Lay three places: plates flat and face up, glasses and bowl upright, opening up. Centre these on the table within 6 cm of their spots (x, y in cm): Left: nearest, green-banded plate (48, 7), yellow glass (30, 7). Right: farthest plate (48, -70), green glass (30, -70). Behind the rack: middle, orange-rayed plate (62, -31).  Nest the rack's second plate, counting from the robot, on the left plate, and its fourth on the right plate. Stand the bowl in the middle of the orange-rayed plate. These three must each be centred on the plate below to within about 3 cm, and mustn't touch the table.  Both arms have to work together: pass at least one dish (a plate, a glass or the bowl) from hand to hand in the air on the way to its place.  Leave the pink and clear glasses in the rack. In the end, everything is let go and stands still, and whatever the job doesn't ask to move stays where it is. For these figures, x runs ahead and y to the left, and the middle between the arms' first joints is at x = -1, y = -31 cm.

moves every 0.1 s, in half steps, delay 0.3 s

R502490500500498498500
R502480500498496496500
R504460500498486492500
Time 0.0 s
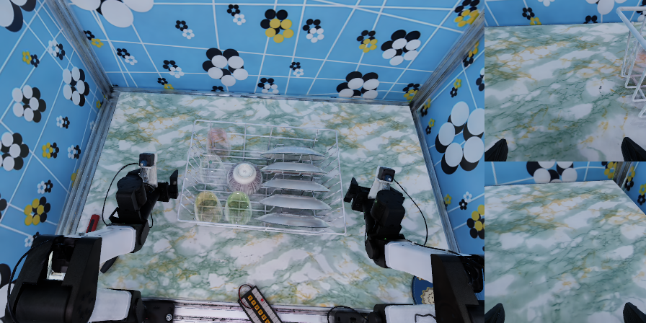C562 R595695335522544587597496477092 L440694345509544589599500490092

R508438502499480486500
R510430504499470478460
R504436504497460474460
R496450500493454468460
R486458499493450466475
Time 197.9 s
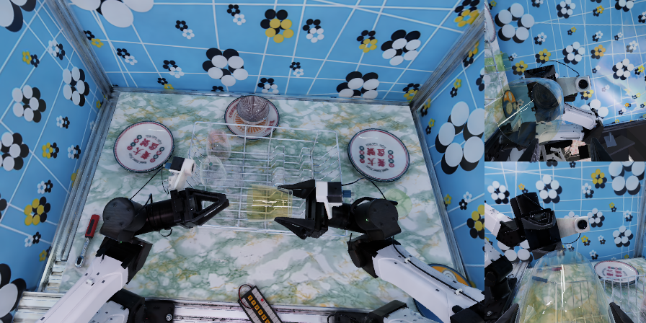C562 R519646300402488515514505599068 L493640301597492521495401486042

R502488498508500506490
R502488498508500504490
R502490498508500504490
R502490498508500504490
R502490498508500504490
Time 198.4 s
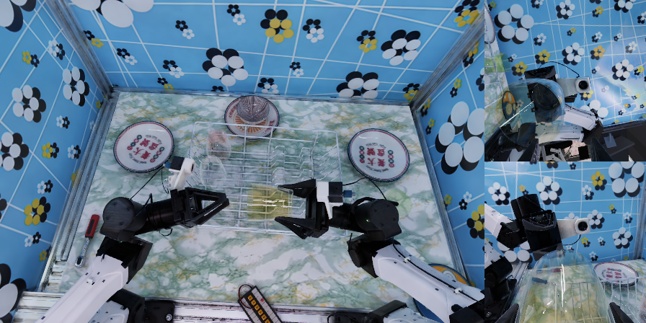C562 R519645300402487515514505599068 L493640301597491522494401486042

R502490498508500504490
R502488498508500504490
R502488498508500504490
R502490498506500504490
R502490498506500504490
R502492498506500504490
R502492498506500504490
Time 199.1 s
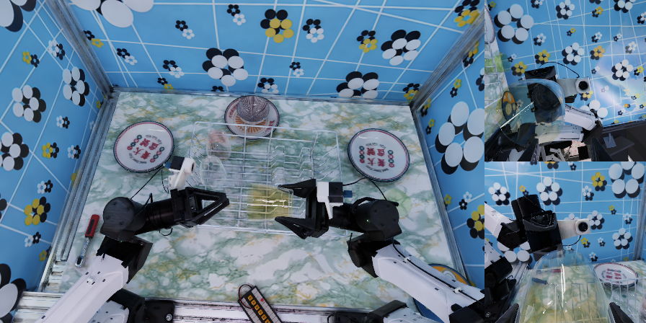C562 R519645300402487514514504599068 L493640301597491522494401486042

R502494500
R502494500
R502494500
R502492498
R502492498
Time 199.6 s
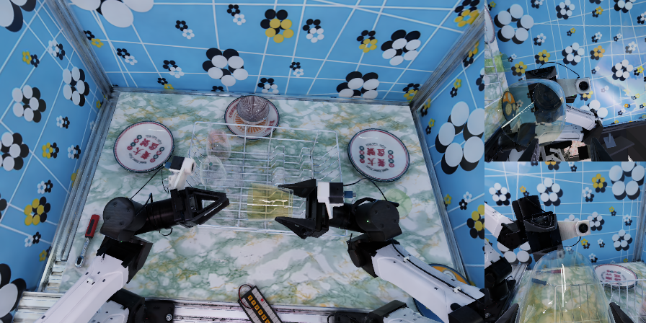C562 R519645300402486514514503599068 L493640301597491522494401486042

R502494498
R502496500
R502496500
R502496500
R502496498
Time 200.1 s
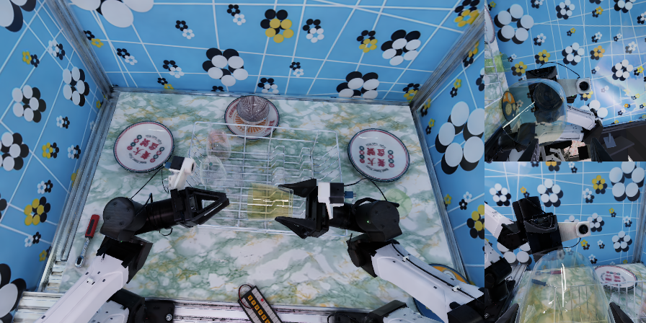C562 R519644300402486514514502599068 L493640301597491522494401486042

R502496498
R500496498 L504502504
R502496500 L508504508
R502496500 L523506511
R500494498 L533504513
R500496498 L548500508
R500496498 L554494506506498500500
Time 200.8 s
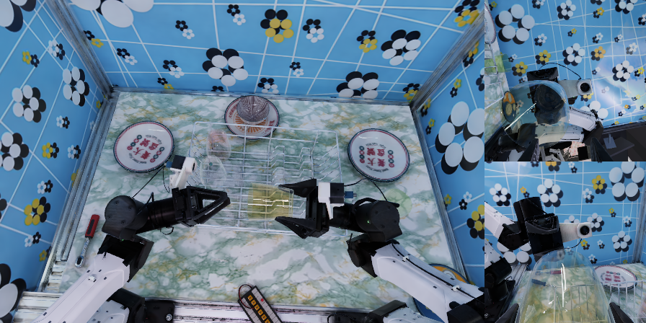C562 R520644300402486514514502599068 L494641302597492522495401487042

R500496500 L538492504508496500500
R500496500 L532490505508494500500
R500496500 L528494505506494500500
R500496498 L534496501506496500500
R500496498 L526500501
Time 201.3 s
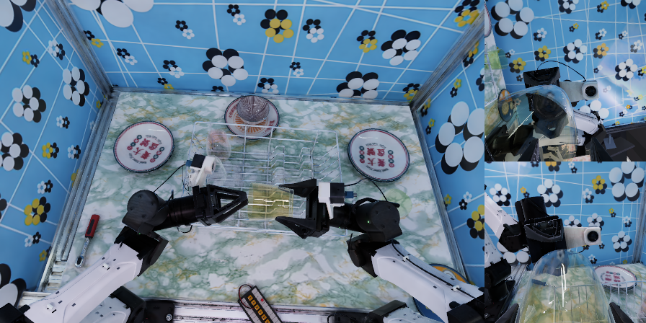C562 R520644300402486514514502599068 L503641303598492519494401489042

R500496498 L518500503504496502500
R500496498 L516496501504496502500
R500496500 L518496501
R500496500 L518502499
R500496498 L514508501
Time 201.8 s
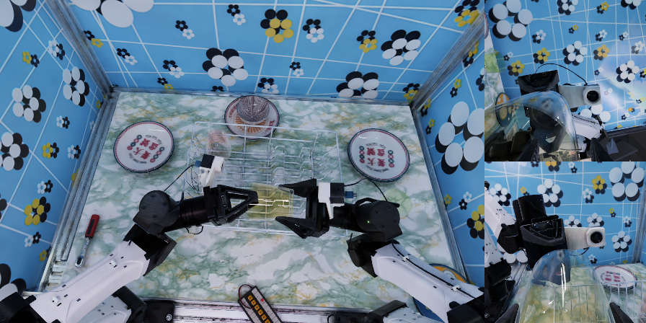C562 R520644300402486514514502599068 L509640303597491520494401488042

R500496498 L512508499
R500496498 L512506499
R500496500 L510506500
R500496498 L506508500
R500496498 L504508500
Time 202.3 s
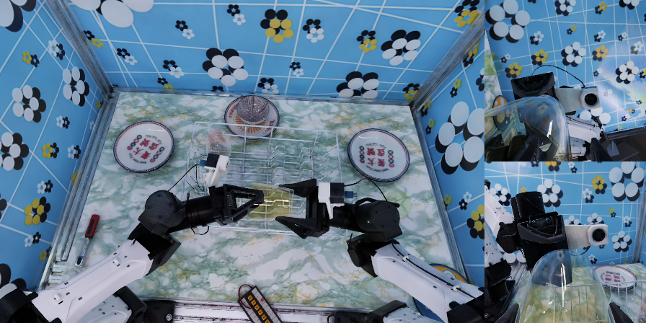C562 R520644300402486514514502599068 L512639302597491521493401487042

R500496498 L502508498
R500494500 L502508498
R500494500 L502508498
R502496500 L502508498
R500496500 L502508498
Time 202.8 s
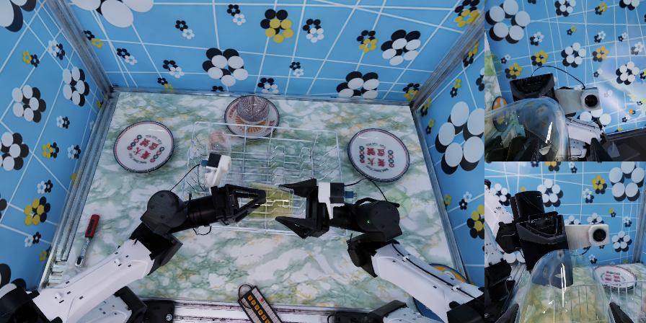C562 R520644300402486514514502599068 L513639303597491522494401487042

R500496498 L502508498
L502506498
L502506498
hold
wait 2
L500502500500500500460
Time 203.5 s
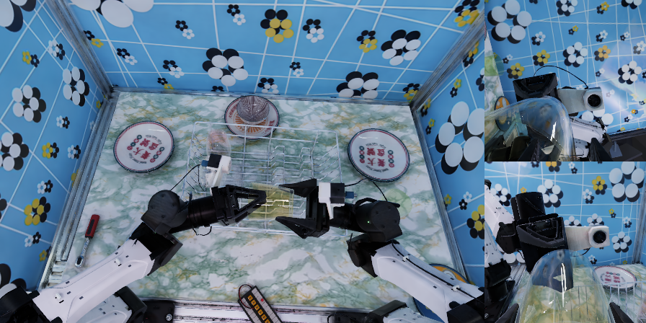C562 R520644300402485514514502599068 L513639302597492522495401486042

L500502500500500500460
L500500498500500500480
R500496504 L500506500494500500492
R500496504 L500506500494500500492
R500496504 L500506500494500500492
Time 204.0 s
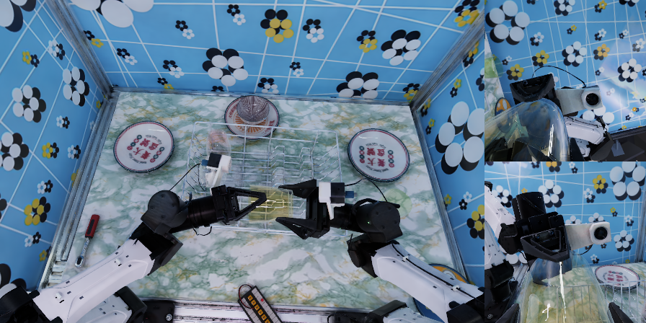C562 R520644300402485514513504599067 L513639302597491522495402483009

R500496504 L500506500
R500496504 L500506500
R500496504 L500506500
R500496504 L500506500
R500496502504502500520 L500506500
R500496502504502500520 L500506500
R500496502504502500518 L500506500
hold
R500500502494500500500 L498494498
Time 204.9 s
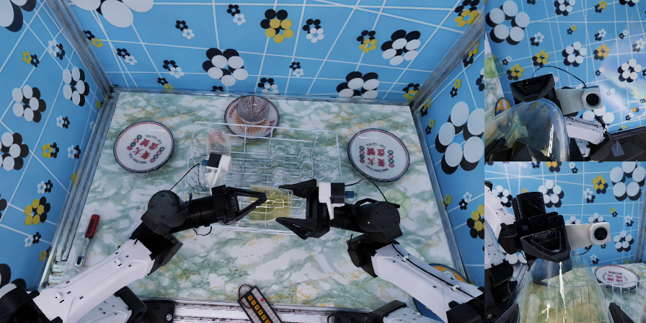C562 R520644300402485514513504599068 L513639302597491522495401484008

R500502502492498498500 L498494498506500498492
R502502502490498498500 L498494498506500498492
R504502502490498498500 L498494498506500498492
R518500499488498499500 L496494498506500498492
R532498495488498499500 L494494498506500498492
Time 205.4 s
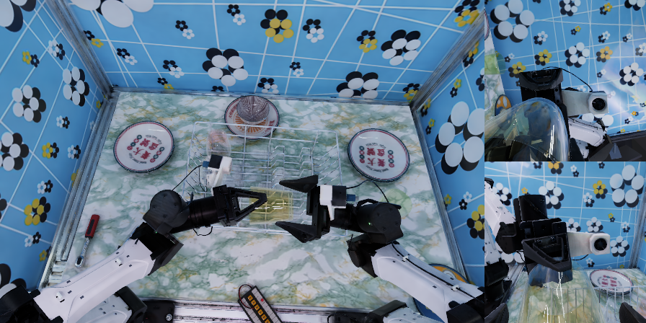C562 R520643300402484514515497599086 L513640303597493522496401489008

R546496488488496499500 L480498503506500500492
R551498478488492499500 L466500507508500502492
R541504474486488499500 L445504514510498510492
R529506473484486499500 L431504517513496515492
R513508475484486499500 L427508517515496527492
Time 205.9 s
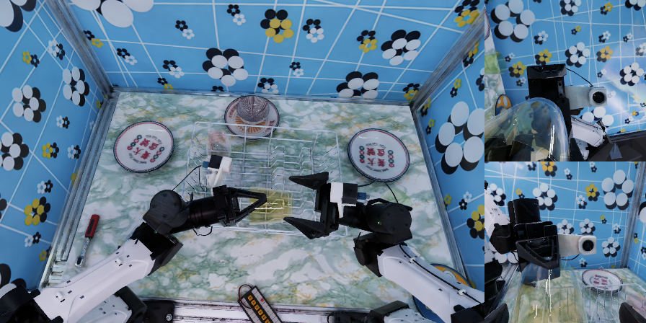C562 R526642302403483518519495598086 L512641303597494522496401489008

R505510480484488499500 L429518517516498539492
R499512484482490497500 L435520515514500547492
R499514488480492497500 L434512509516500551492
R500516490480492497500 L432512501514502555492
R500518492480494497500 L428518495513502558492
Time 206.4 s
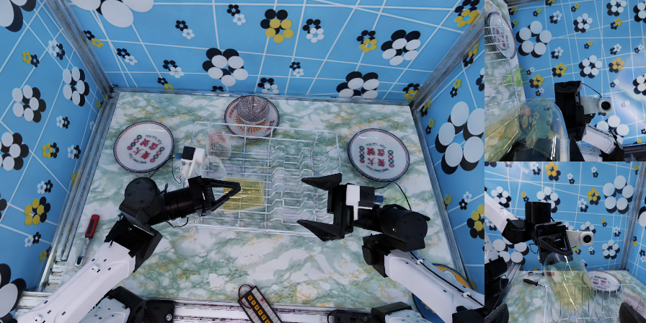C562 R531640300403482516517493598086 L499643310595503530507401486008

R500518494480494497500 L426524495509504558492
R500518494480494497500 L424528491507504558492
R500518494480494497500 L422534493503506558492
R500518494480494497500 L420538496501506558492
R500518494480494497500 L418542496501506558492
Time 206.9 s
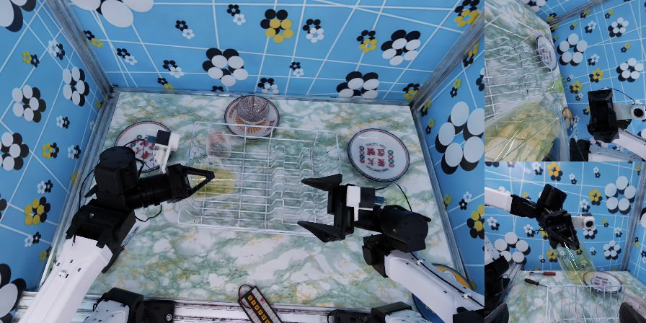C562 R531640299403482515516493598086 L483642316586531540542412478008

R500518494480494497500 L418542494501508558492
R500516496480496497500 L416544492501508558492
R500510498486496499500 L414546496501510558492
R500506498490498498500 L440534491500510542492
R498504500494498500500 L442536493498510540492
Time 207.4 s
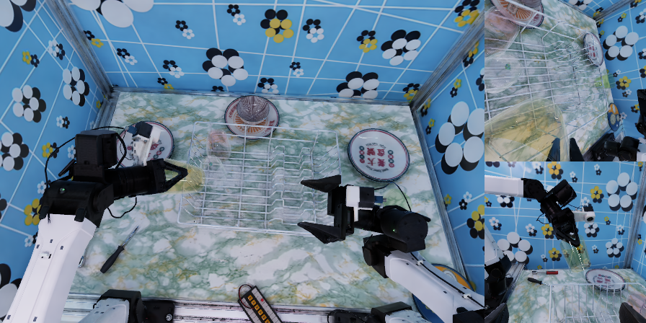C562 R531641299402484514515496599086 L467648320569559543570432479008

R498504500 L438538497498510540492
L446528498499508534492
L442536503500508536492
L440540503498508540492
L448534502498508534492
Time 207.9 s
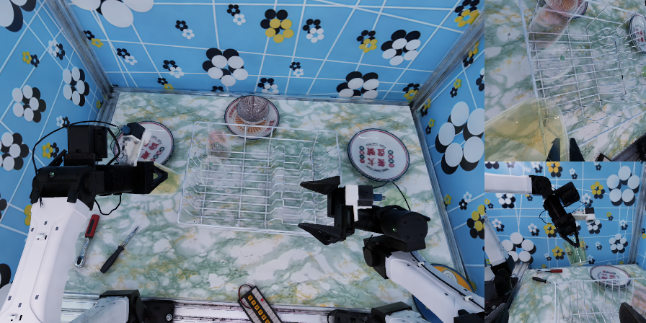C562 R531641298402485514514501599086 L454656322550576541586454479008

L444544502496506536492
L440552503496508540492
L446548502496506534492
L444562502494506536492
L444564502494506536492
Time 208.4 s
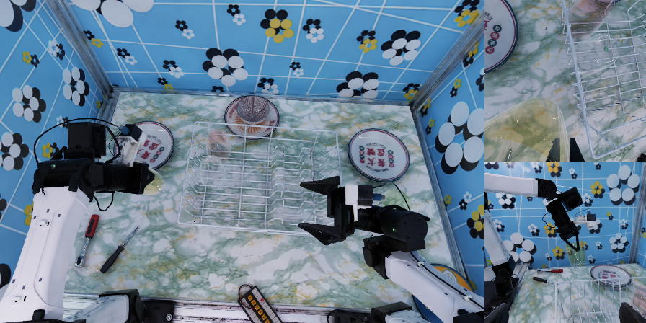C562 R531642298402485514514501599086 L444664324533586540594475477008

L446564502496506534492
L452556502495506530492
L460548502497504526492
L466540501497504520492
L472534499497504516492
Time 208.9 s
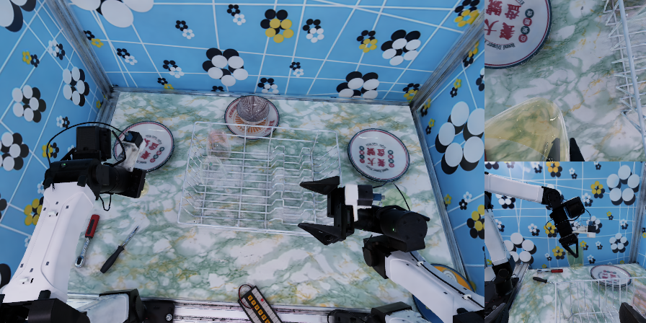C562 R531642299402485514514501599086 L435673325516592537597493476008

L478528497497504512492
L482524495496504510492
L486524493496504508492
L486524493494504506492
L488526493494504506492
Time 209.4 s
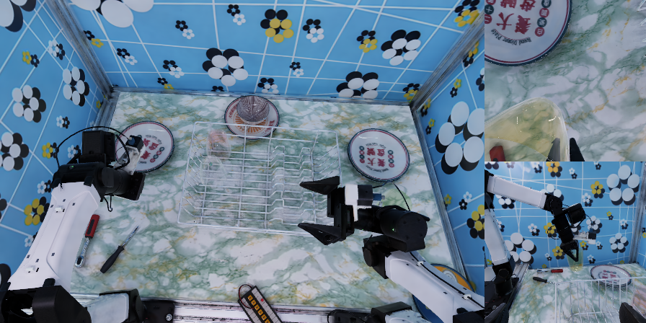C562 R531642299402485514514501599086 L430680327505593537597505475008

L488526491494502506492
L489522488494502504492
L494516490494502502492
L496510492
L496510490494502502492
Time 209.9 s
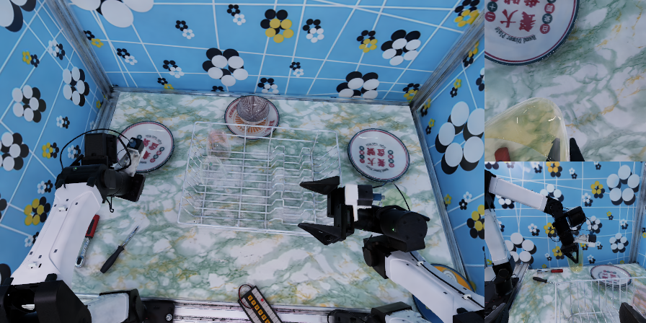C562 R531642299402485514514501599086 L428683327501593537596509475008

L495510488494502502492
L495510488
L497510488
L497510488494504500492
L497510488494504500492
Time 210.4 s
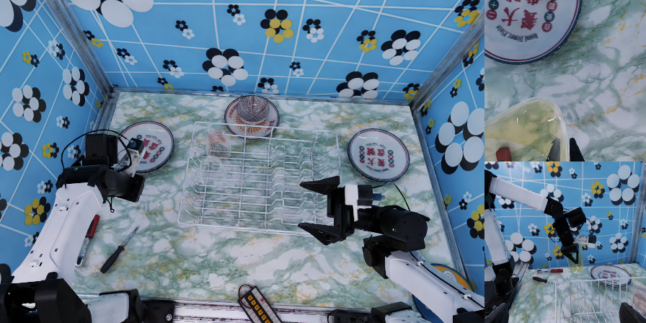C562 R531642299402485514514501599086 L427684327500593537596510475008

L497510488494504500492
L499510488494502498492
L499510488
L499510488
L499510488
L499510488
L500508490
L502506490
L502504492
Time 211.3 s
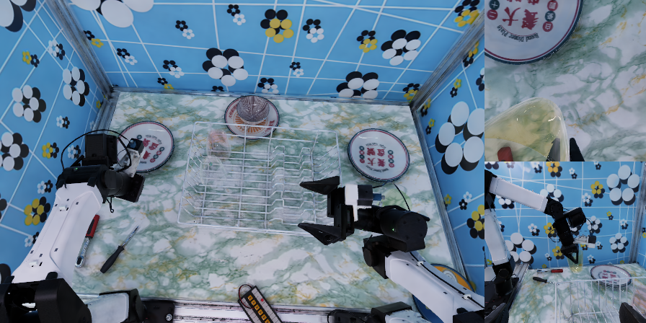C562 R531642299402485514514501599086 L427684327499593536596511475008

L502502494
L502502494
L502502494
L504502494
L504502494
L504502494
L504502496
L504500496
L502508496
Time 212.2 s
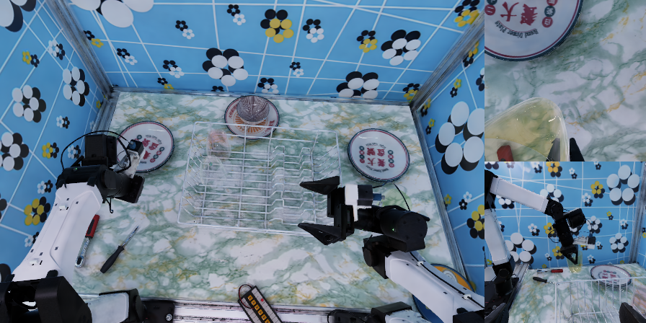C562 R531642299402485514514501599086 L427685327499594535596510474008

L502514498496496498492
L502528502492490496492
L502540508488484495492
L503546512490482494492
L501542514492482494492
L501528514498484496492
L501524512500488498492
L500520508502490498492
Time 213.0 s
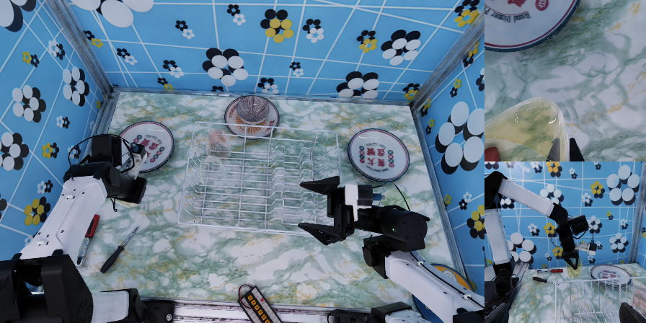C562 R531642299402485514514501599086 L426692326500596527597506478008

L502520506502492500492
L502514506502494500492
L500512508
L500514506
L502516504
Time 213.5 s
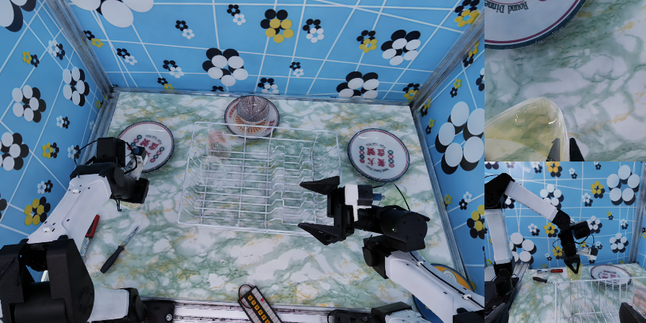C562 R531642299402485514514501599086 L426697327500597525598504483008

L502516502
L502512506
L500506506
L502506504
L502506502500496500520
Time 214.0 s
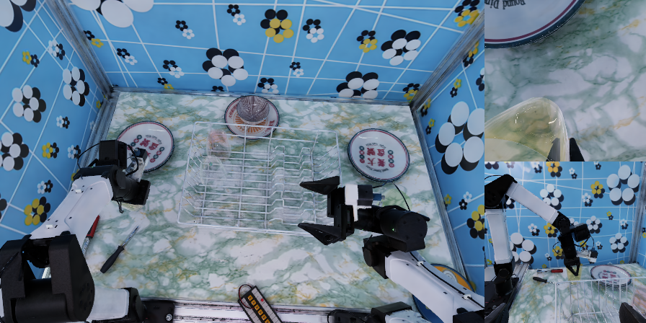C562 R531642299402485514514501599086 L426700327500597525598504483008

L502506500500496500520
L502506500500496500516
L502506498
L502504498
L502504498
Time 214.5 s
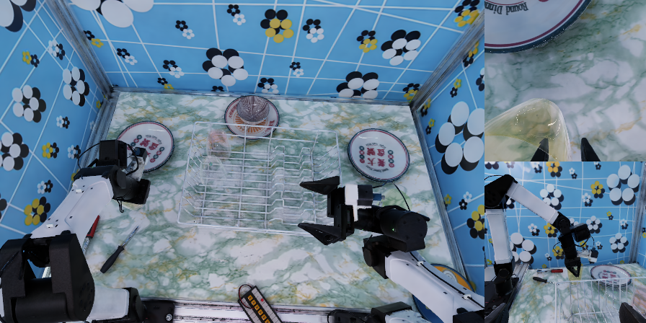C562 R531642299402485514514501599086 L426700328500596527598505483027

L502504498
L502504498
L502504498
L502504498
L502504498
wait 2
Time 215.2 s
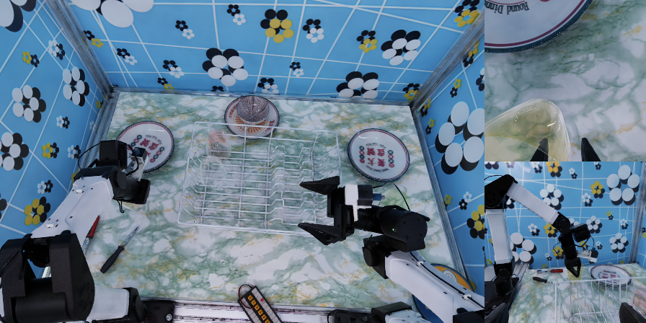C562 R531642299402485514514501599086 L426701328500596527599505485027

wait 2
L502494500
L502488500
L500474500
L500460500
L498436500
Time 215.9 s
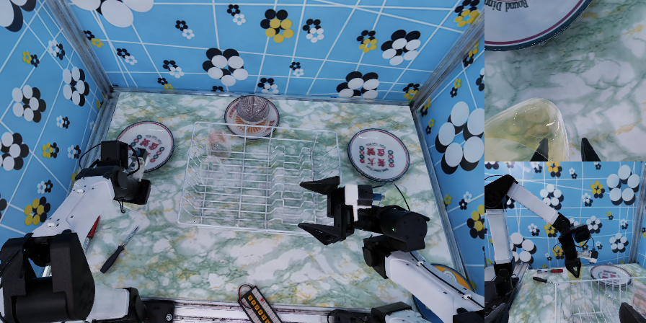C562 R531642299402485514514501599086 L427701328499596526599505485027

L498416504
L498408502
L500410494
L499428488
L499442486
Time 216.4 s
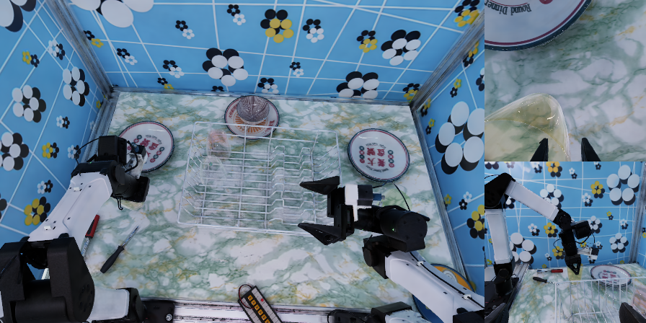C562 R531642299402485514514501599086 L427695328499597525599504485027

L499458488
L500466494
L498470498
L498470502
L498470504506500500500
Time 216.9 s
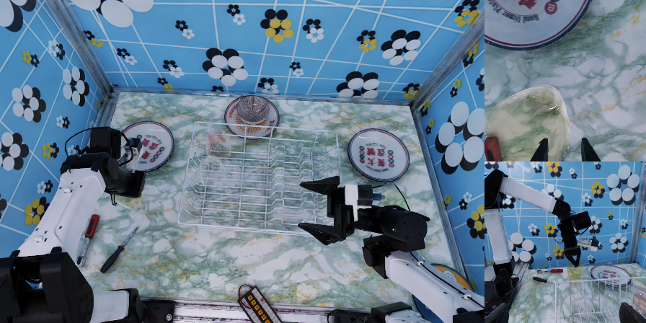C562 R531642299402485514514501599086 L427687327499597525599504485027

L498468506506500500500
L498468506506500500500
L498470506506500500500
L498472504506500500500
L498472504506500500500
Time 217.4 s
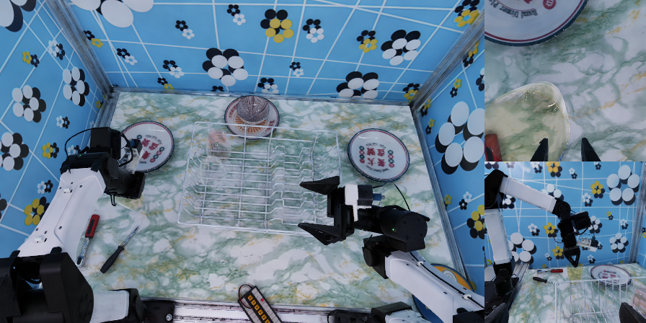C562 R531642299402485514514501599086 L427687326500597523599504485027

L498472504506500500500
L498472504506500500500
L498472504506500500500
L498472504506500500500
L498474504506500500500
L500482502
L500492500
hold
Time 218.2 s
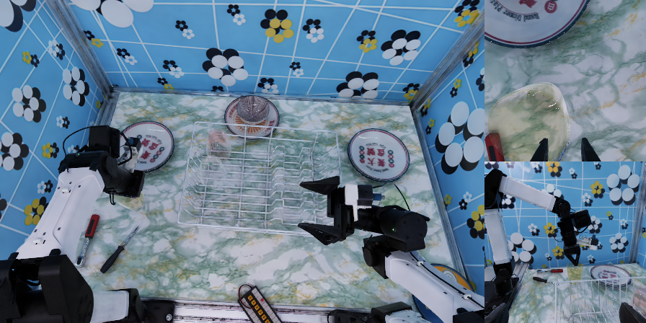C562 R531642299402485514514501599086 L427685327499597525599504485027

hold
hold
hold
hold
hold
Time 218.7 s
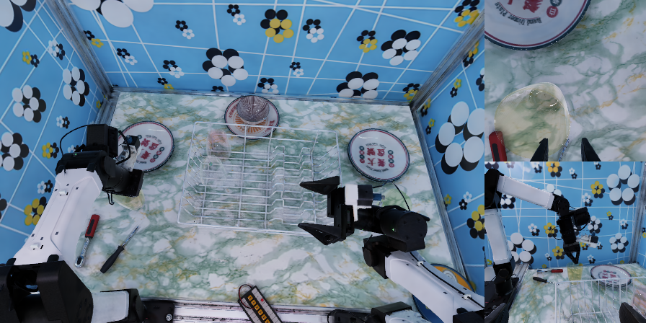C562 R531642299402485514514501599086 L427683327499597526599505485027

hold
hold
hold
hold
hold
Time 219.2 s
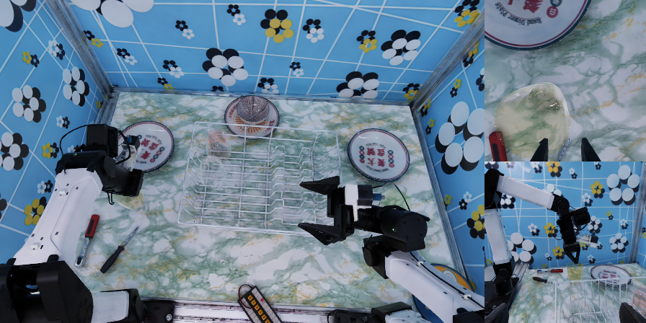C562 R531642299402485514514501599086 L427683327499597526599505485027

hold
hold
hold
hold
hold
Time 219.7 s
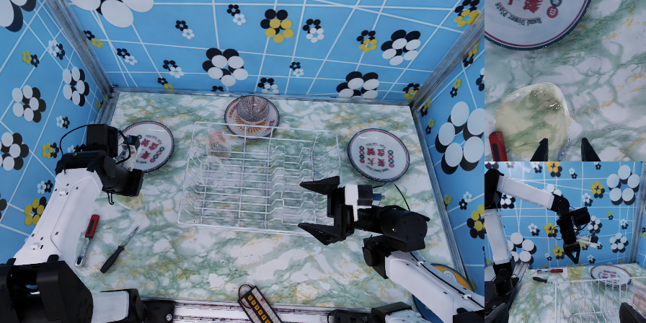C562 R531642299402485514514501599086 L427683327499597526599505485027

done
